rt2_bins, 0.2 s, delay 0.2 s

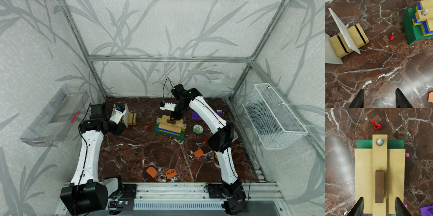R 383 -8 197, 10 34 -94, 96 -27 0, 41. L 288 293 232, 51 -25 -82, -44 -90 0, 41. Camera -115 62 886, 64 -1 -77, 0 -100 1

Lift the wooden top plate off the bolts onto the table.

0 127 129 113 126 130 128 157 128 128 128 128 128 128 142
